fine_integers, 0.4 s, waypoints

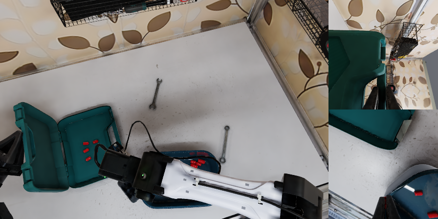R 223 61 100, 5 23 -97, 42 -89 -19, 4. L 406 310 214, 73 -68 5, 0 7 100, 14. Camera 159 -4 768, 35 -10 -93, -29 -96 0
22338,6150,9958,-28508,-6266,-1486,356,40594,31032,21406,14110,6556,6197,1402

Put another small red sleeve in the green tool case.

31874,20019,9764,-25127,-6101,-6611,0,40580,31023,21409,14116,6536,6210,0
